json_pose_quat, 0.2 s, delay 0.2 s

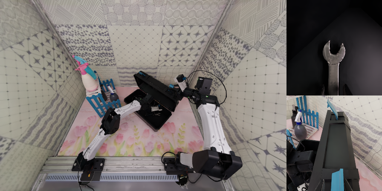R 381 -249 357, 66 67 -34, 74 -65 14, 22. L 371 -161 28, 1 -55 -84, -100 -2 0, 23. Camera -47 -60 802, 64 -1 -77, 0 -100 0
{"right": {"position": [0.381, -0.249, 0.357], "rotation": [0.183, -0.727, -0.373, -0.546], "gripper": 0.022}, "left": {"position": [0.371, -0.161, 0.028], "rotation": [0.200, 0.683, -0.672, 0.204], "gripper": 0.023}}

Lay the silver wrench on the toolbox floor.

{"right": {"position": [0.380, -0.249, 0.357], "rotation": [0.182, -0.728, -0.372, -0.547], "gripper": 0.021}, "left": {"position": [0.365, -0.166, 0.020], "rotation": [0.197, 0.684, -0.672, 0.203], "gripper": 0.036}}
